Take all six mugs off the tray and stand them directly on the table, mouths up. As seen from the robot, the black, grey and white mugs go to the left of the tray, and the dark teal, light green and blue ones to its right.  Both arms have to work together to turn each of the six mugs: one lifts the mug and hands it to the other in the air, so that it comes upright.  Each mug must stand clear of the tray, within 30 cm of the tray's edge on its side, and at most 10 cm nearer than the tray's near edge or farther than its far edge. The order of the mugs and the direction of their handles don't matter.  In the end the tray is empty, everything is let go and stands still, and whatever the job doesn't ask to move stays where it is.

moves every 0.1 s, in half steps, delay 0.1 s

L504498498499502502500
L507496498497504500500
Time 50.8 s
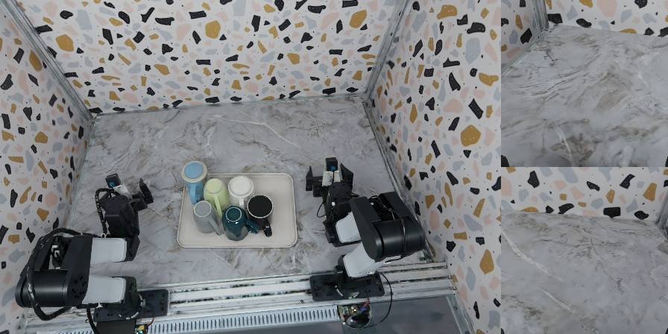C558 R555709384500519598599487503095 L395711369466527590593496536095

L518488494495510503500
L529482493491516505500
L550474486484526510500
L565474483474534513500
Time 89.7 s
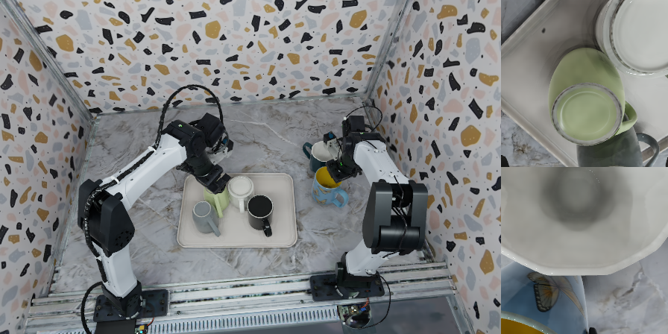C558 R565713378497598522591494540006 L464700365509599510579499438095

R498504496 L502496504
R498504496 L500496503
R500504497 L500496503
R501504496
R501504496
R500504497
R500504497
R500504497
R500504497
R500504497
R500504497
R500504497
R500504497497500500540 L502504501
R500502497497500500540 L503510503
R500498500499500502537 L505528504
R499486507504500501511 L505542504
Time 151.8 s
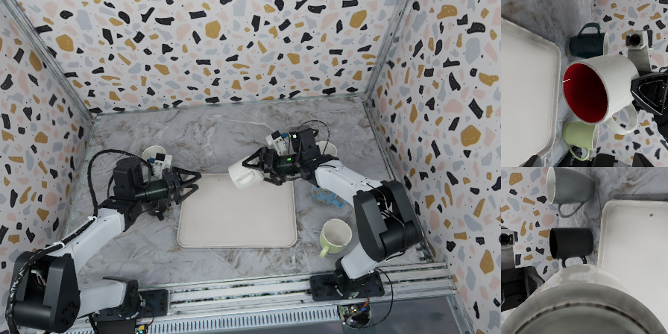C558 R494695372409539514540592506082 L459689361586526543525404510054

R490354502501504568490 L540448514517494457500
R493362499509502559490 L530454511515492463500
R496380499512500546490 L518462509514492473500
R497398497515500535490 L509470508512494479500
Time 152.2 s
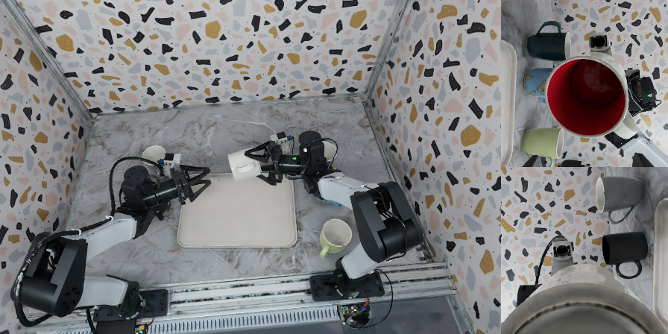C558 R493686373403515518514599493082 L466684362589508545505400506054

R498418499518498525490 L502480507510494488500
R500434497519498518490 L500490503506496492500
R500444497518498512490 L497500500504498495500
R501452498517498511490 L498506499
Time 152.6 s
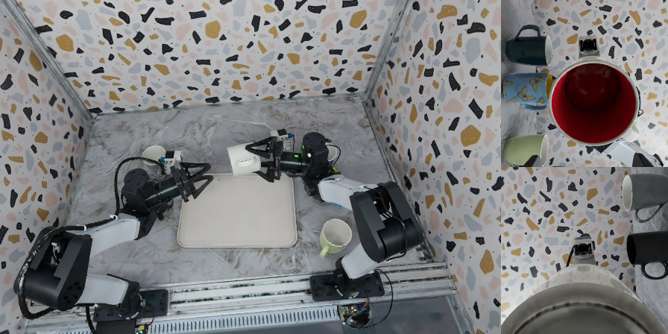C558 R493680373402506518505600493082 L468681363588500547499400503054

R501454498517500508490 L498510499
R500458500517500508490 L498510499
R500464500515500507490 L498508499
R500468500513500506490
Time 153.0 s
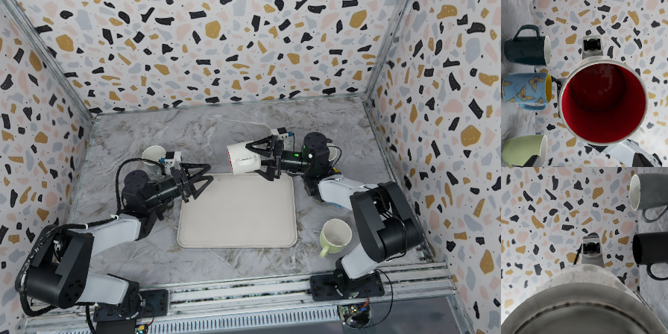C558 R493678373402503518502600495082 L467681363588499547498400502054

R500476500510500503490
R500482500506500502490
R500486500
R499488502
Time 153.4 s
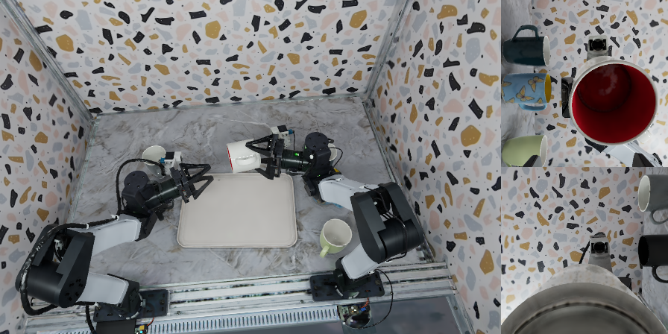C558 R493676373402501518501600499082 L467681363588498547497400501054

R500492503
R500496503
hold
hold
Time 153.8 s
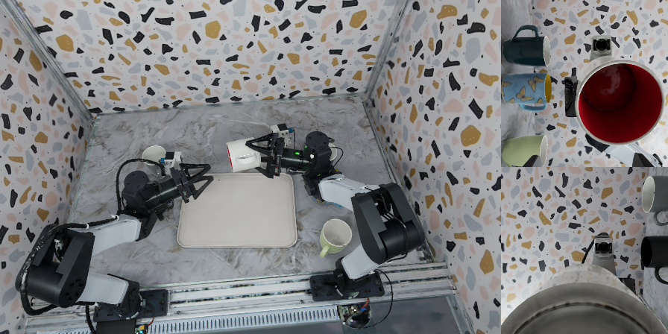C558 R493675373402500518500600500082 L467681363588498547497400501054

hold
L505502504
L512502507
L529502515
L544494522
L558484534
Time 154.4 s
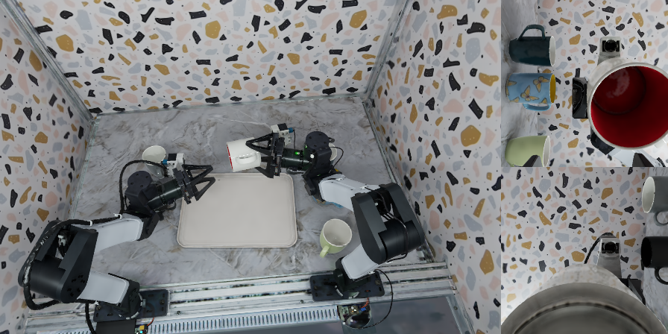C558 R493675373402500518500600500082 L470684363588501547499400505054

L563474543508498499500
L563476546510496500500
L560478543508496499500
L549484537508496499500
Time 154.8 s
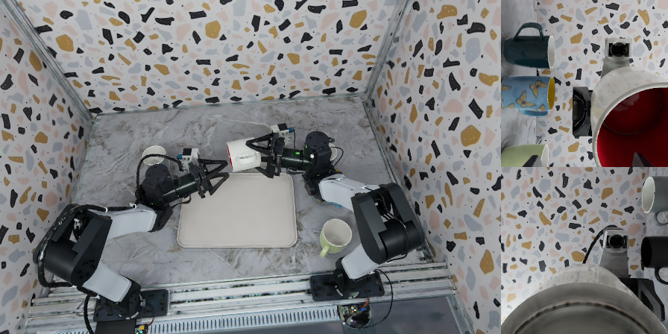C558 R493675373402500518500600500082 L480684368589501546499400505054

L542486534508496499500
L531484525508496499500
L523480519508498499500
L516476513510498498500
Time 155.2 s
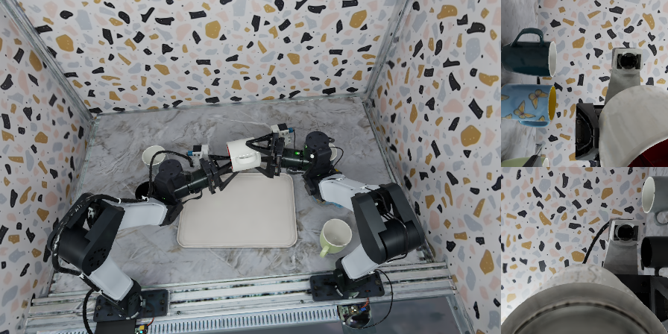C558 R493675373402500518500600500082 L486686372588502547500400506054

L510478510510500498500
L508480506508500499500
L508478506508502499500
L509476505508502499500
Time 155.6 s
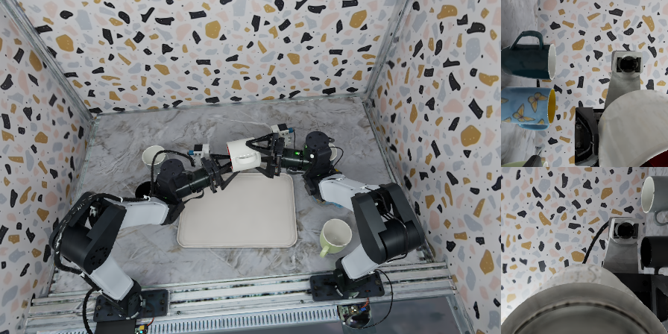C558 R493675373402500518500600500082 L486686373588502548500400506054

L509476505510502498500
L507482503508500499500
L504492501
L503496500
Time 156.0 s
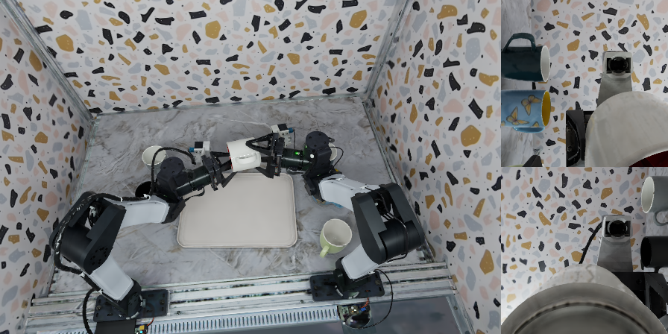C558 R493675373402500518500600500082 L487683374588500548499400503054

L500496500
hold
hold
L500498500500500500460
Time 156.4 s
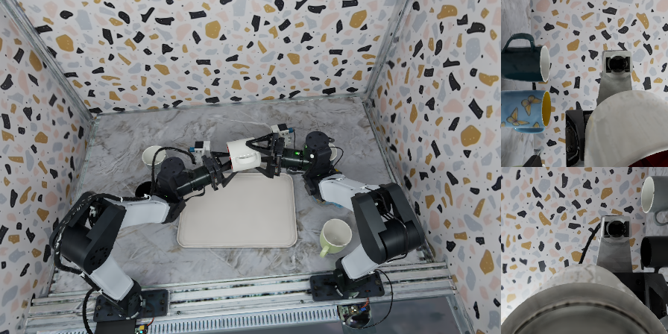C558 R493675373402500518500600500082 L487683374588500548499400502054

L500498500500500500460
L500498500500500500464
L498498499500500500485
L498502499497500500493
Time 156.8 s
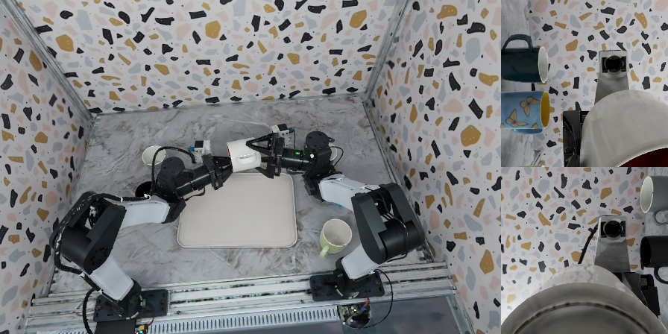C558 R493675373402501518500600499082 L487683374588499548499400500008

L498502499496500499493
L498502499496500499493
hold
R500498500503500500514
R500498500503500500513
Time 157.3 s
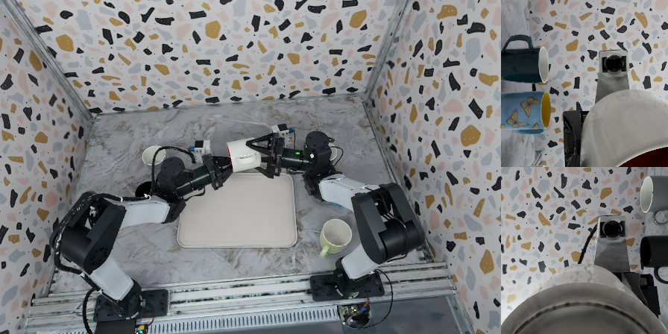C558 R493675373402501518500600499082 L487683374588499548500400500008

R506498499503500500512 L491502495
R511504496 L482496491
R526504493498502499500 L467496481502502504494
R540506491 L453498472502502510494
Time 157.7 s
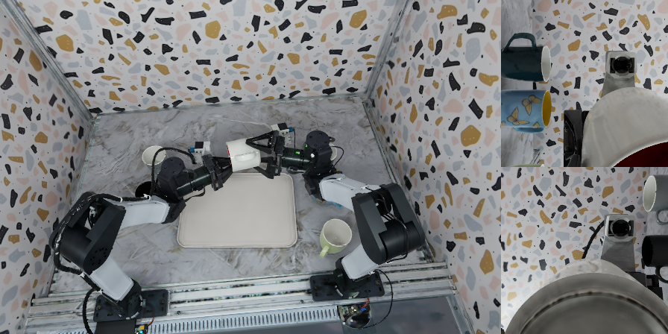C558 R493674373401500517500600500094 L487683373588501548499400503007

R557512490498512499500 L432506466501504518494
R564524485494518498500 L423516461499504527494
R564536478491524498500 L418522452498508537494
R566548476485526496500 L423510443502514542494
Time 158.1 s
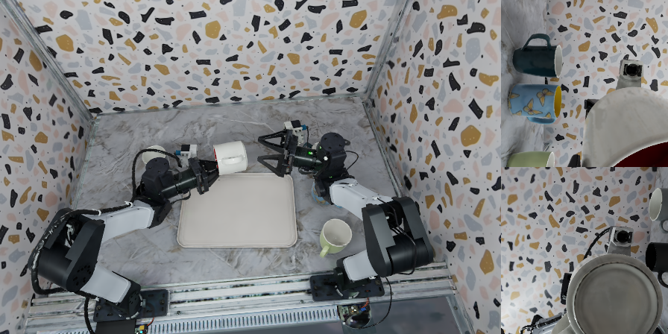C558 R502669371403497523498600507094 L476684370587510549507400507007

R562556484483530496500 L425508437505518548494
R560556489480532496500 L427514438501522552494
R546562494477532497500 L428514439499524556494
R538566497475532495500 L425512437497524557494
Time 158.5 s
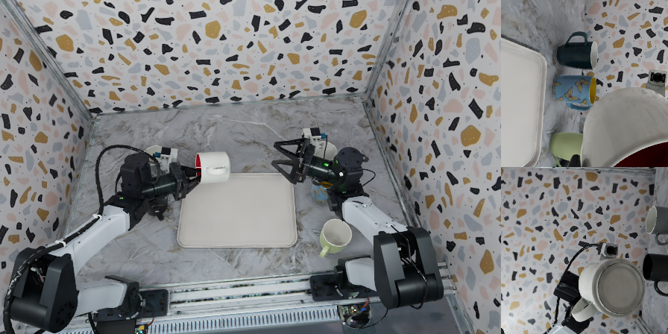C558 R512668367407494536498599511094 L462685363583530547530405509007

R526566503474526497500 L417516425497526562494
R519566508474522497500 L406518416494528565494
R514566511474516497500 L392520410493528572494
R510566510473510496500 L385522404491530578494
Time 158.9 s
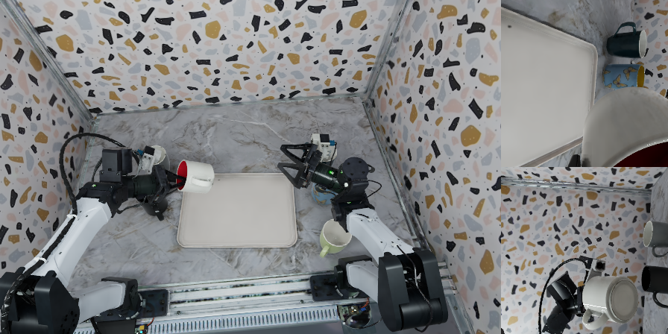C558 R515668365410493544498599512094 L450686358574553542554416510007

R507562508475508495500 L377524395487532582494
R505562507475506495500 L370522390485532585494
R505560507477506497500 L369528391485532585494
R503552505480504496500 L371532396483530584494
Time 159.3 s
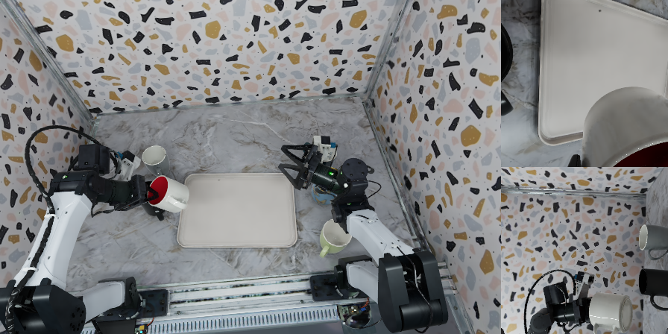C558 R516670366412495547499600509094 L430688348550580534583444509007

R502536504487502497500 L387548408484528574494
R502520504491502498500 L398562423486526566494
R500510503 L423588440485522550494
L441602452487518538494
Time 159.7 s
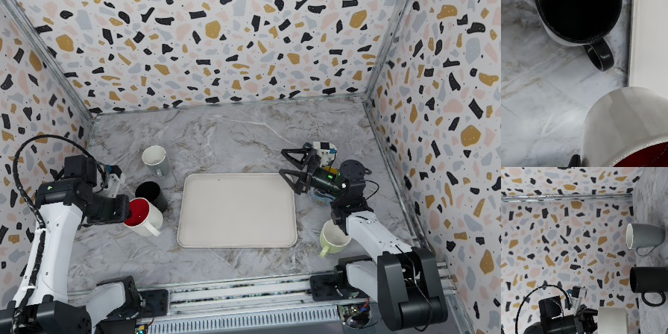C558 R516676367413500549500600500094 L410696334515596525599484502007

L463604475494514523494
L478600495501510514494
L488584508504508508494
L493570512506508505494
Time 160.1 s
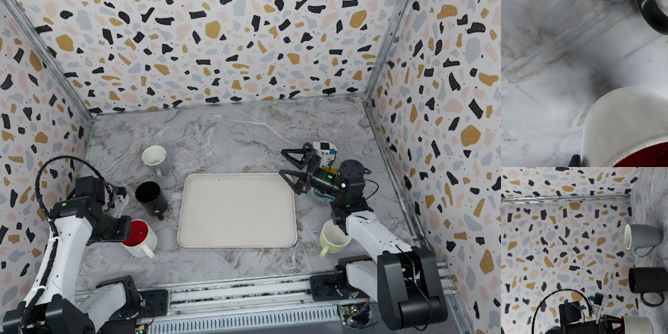C558 R516677367413501549501600499094 L405713327504598517600496499007

L496550515506506502494
L497542510504506501494
L498532506
L500526500
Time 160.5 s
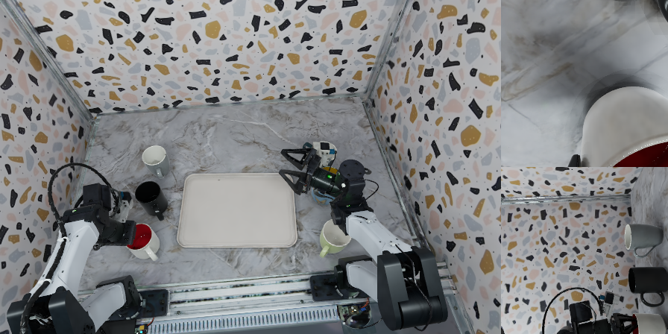C558 R516677367413501549501600499094 L404721329503598520600498498007

L503518497
L504514495
L503512493
L505512491497504497494
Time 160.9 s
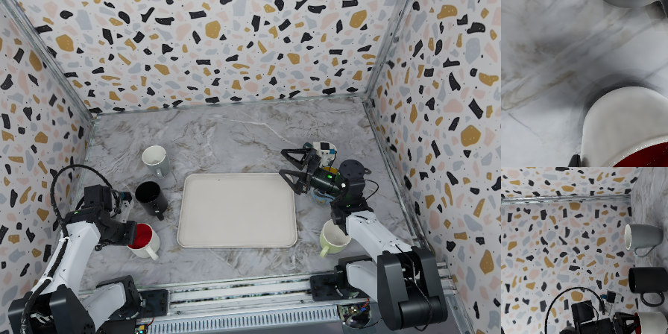C558 R516677367413501549501600499094 L404722330502598522600498498007

L503512490494504498494
L504512488494504498494
L503508490495504496494
L503506493
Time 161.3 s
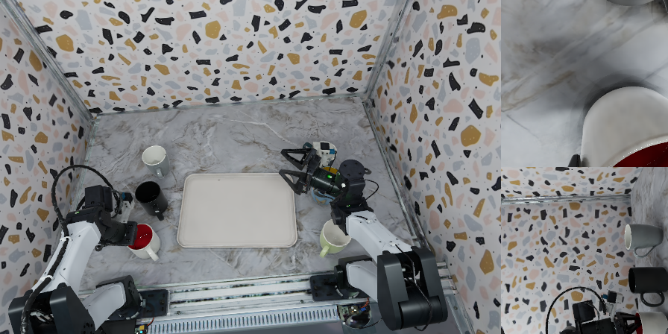C558 R516677367413501549501600499094 L404723330502598521600498497007

L503504493
L505504494
L505504494
L505504494
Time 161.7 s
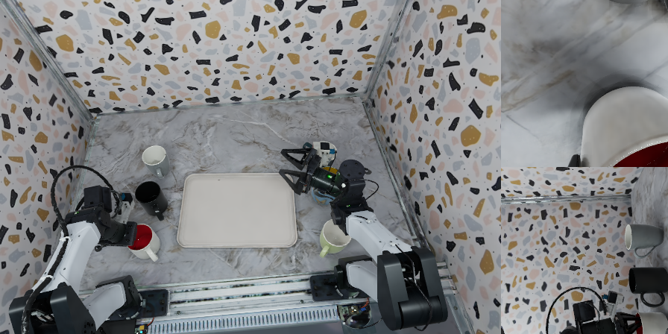C558 R516677367413501549501600500094 L403723330503598521600498496007

L505504494
L505504494
L505504494
L504504495
L504504495
L504504495
L503502497
L503502497498500499540
L503502497498500499540
L500500500499500502536
L492492507503500505509
L491482508505498507505
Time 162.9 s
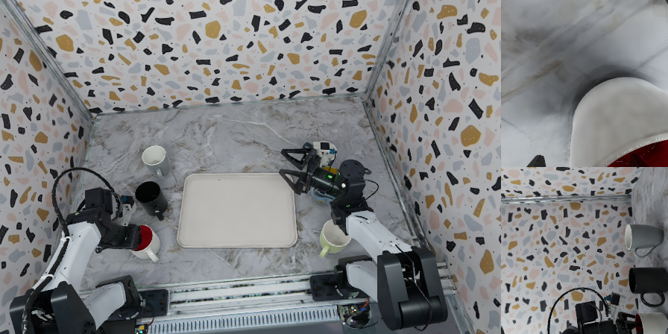C558 R516677367413501549501600500094 L405725328506598518600495496050

L491474505505498507500
L489448501503498505500
L489424501505500507500
L488402498503500505500
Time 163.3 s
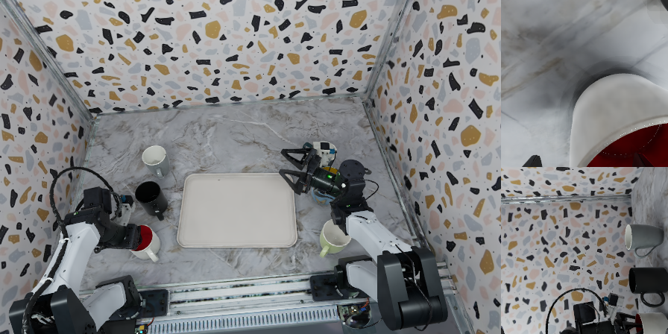C558 R516677367413501549501600500094 L405721328506598519600495496055

L490394490
L491400482
L495408478
L496432479
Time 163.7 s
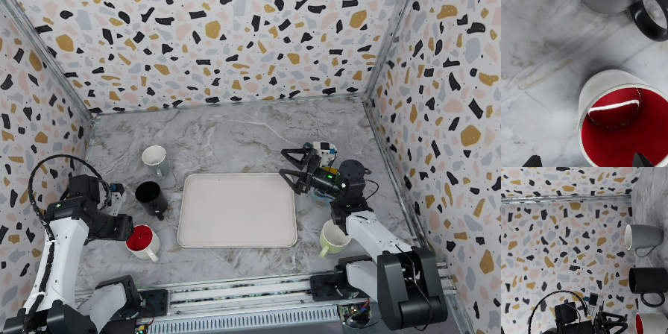C558 R516677367413501549501600500094 L404706329505597522600496495055

L497450482
L496474486
L495484491
L494488498
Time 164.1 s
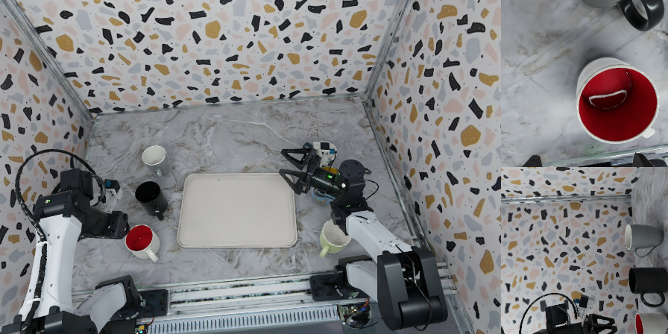C558 R516677367413501549501600500094 L404699326506598519600495495055

L493488502
L492488504503498505500
L491486505505498507500
L492488507503498505500
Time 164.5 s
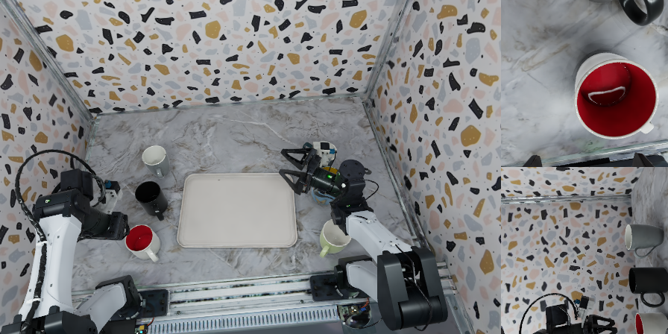C558 R516677367413501549501600500094 L404699326506598518600495495055

L493492505
L496496502
hold
hold
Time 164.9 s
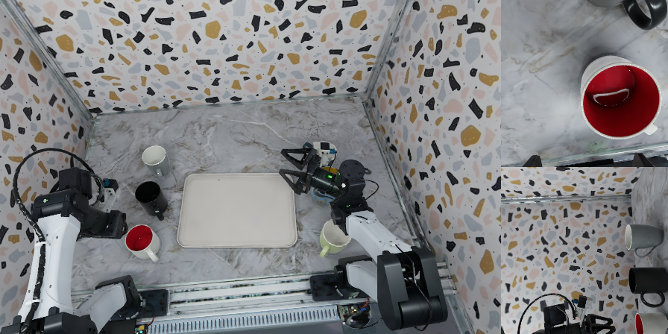C558 R516677367413501549501600500094 L403698326504598520600497495055

hold
hold
hold
hold
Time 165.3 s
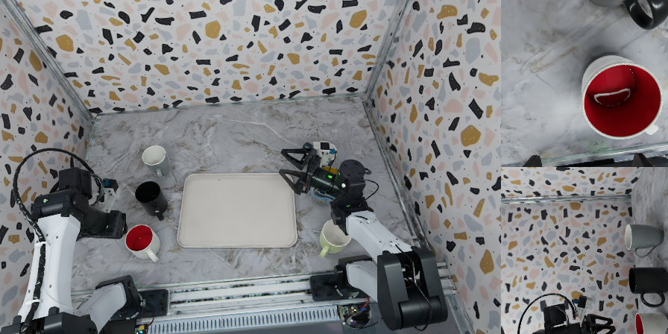C558 R516677367413501549501600500094 L403698326503598520600498496055

hold
hold
hold
hold
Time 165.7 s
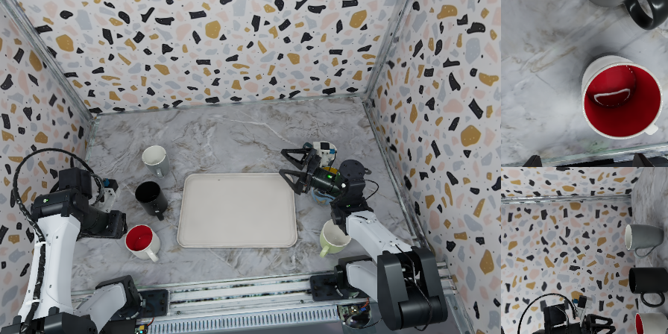C558 R516677367413501549501600500094 L403698326503598520600498496055

hold
hold
hold
hold
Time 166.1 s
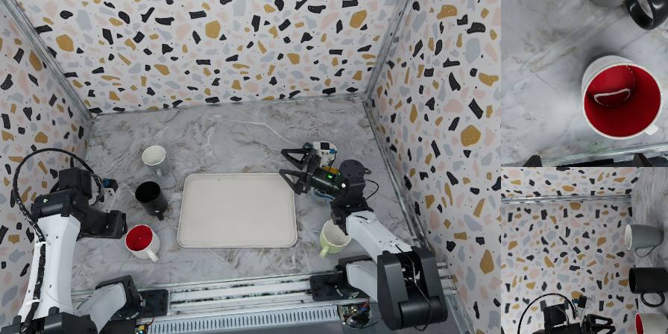C558 R516677367413501549501600500094 L403698326503598520600498496055

done
